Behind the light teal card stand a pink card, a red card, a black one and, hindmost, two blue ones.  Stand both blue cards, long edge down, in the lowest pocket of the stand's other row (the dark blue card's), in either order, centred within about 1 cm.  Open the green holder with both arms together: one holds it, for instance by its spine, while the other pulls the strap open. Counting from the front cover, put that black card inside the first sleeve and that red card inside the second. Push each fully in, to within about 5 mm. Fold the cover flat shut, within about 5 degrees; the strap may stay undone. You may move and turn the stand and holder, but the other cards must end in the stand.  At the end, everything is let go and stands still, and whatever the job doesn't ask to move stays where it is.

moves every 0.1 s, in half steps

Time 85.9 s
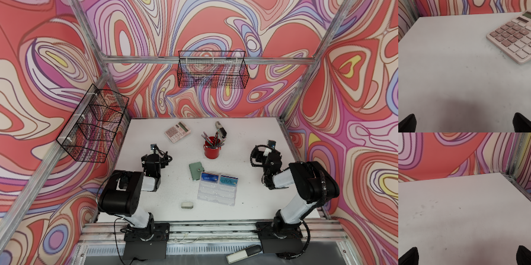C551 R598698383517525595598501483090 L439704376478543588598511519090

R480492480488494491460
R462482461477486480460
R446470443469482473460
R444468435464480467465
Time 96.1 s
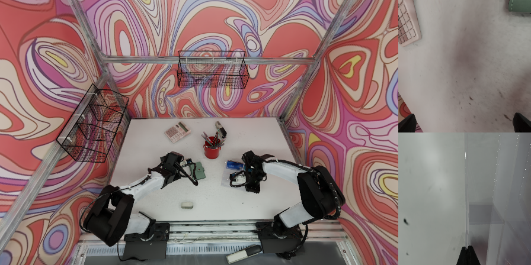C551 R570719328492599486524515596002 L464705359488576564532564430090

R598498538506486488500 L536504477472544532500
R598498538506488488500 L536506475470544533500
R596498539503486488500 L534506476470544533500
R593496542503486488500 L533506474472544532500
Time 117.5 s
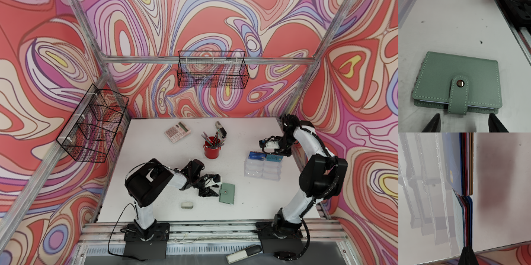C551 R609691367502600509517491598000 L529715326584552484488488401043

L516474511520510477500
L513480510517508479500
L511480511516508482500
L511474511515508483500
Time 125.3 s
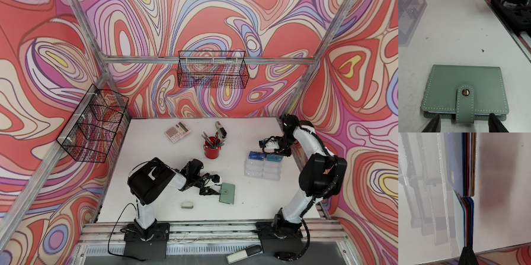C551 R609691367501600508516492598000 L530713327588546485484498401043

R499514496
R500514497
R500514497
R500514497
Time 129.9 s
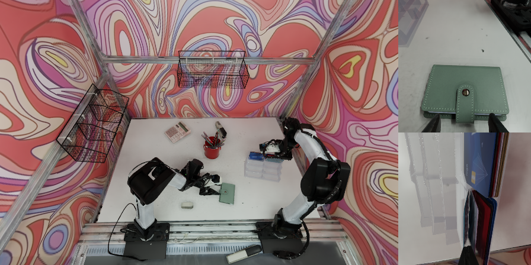C551 R608691361501600506516494599000 L530713327588546485484498401043

R507494535
R507494538
R507494535506502498500
R506494531506502498500
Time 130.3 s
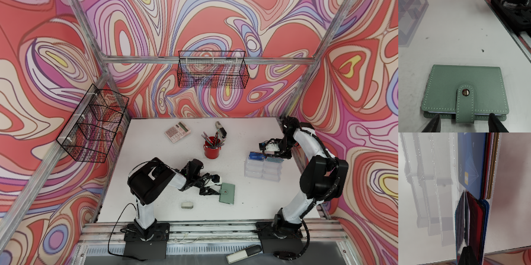C551 R608692363501600505516495599000 L530713327588546485484498401043

R505492526506502498500
R504490525506502498500
R504490525507502499500
R504490525507502499500
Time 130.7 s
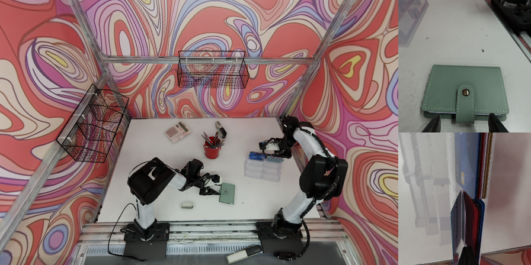C551 R609691364501600506516494599000 L530713327588546485484498401043

R504492522506502498500
R504496515
R503498510
R502500506
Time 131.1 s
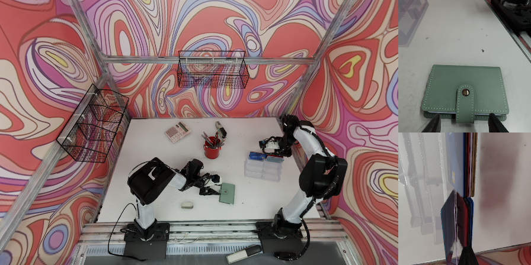C551 R609691366501600507517493598000 L530713327588546485484498401043

hold
R499500496504500499520
R498500491504500499520
R496500482507502499512
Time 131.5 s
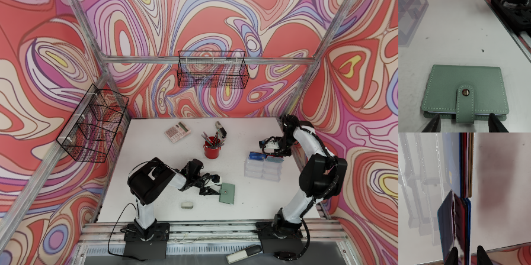C551 R609692366502600508517492598019 L530713327588546485484498401043

R496498475507502499500
R495490474510502497500
R495492474509502498500
R496492482509502498500
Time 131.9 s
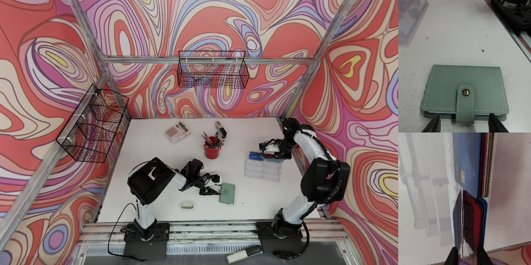C551 R609692363502600509518490598019 L530713327588546485484498401043

R499490488507502499500
R498490494507502499500
R499492493
R498492491
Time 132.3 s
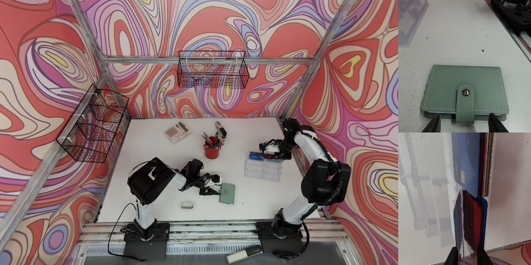C551 R609692363502599511519489597019 L530713327588546485484498401043

R497496490
R497502492
R498510497504500499500
R500516500504500499500
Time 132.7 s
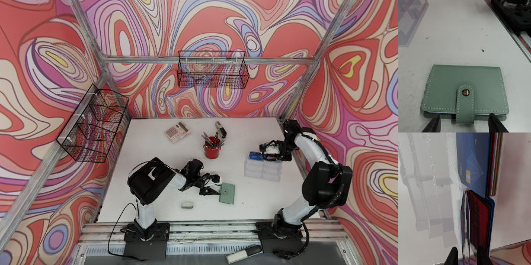C551 R608693361503599512520487597019 L530713327588546485484498401043

R500510500
hold
R501496504
hold
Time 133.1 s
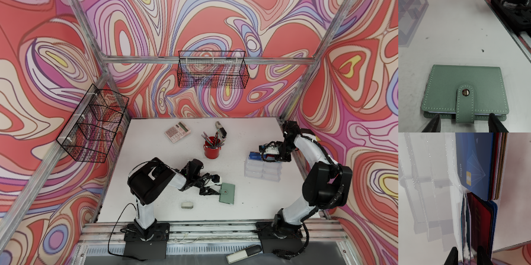C551 R608694362503599513520486597019 L530713327588546485484498401043

hold
hold
hold
hold
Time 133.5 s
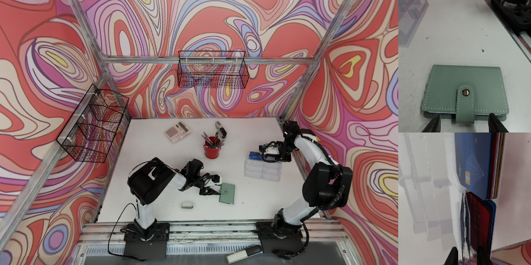C551 R608693362503599514520485597019 L530713327588546485484498401043

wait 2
R499502498
R499504496503498500500
R499506496
R499504496504498499500
hold
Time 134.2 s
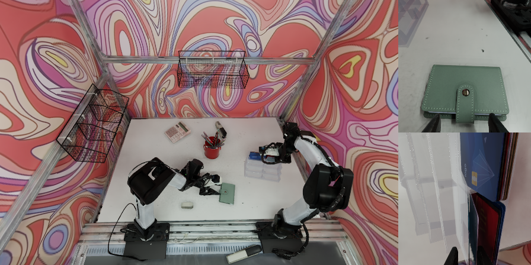C551 R608694360503599515520484597019 L530713327588546485484498401043

hold
R501500504502500499495
R500500503502500499495
R500500503502500499492
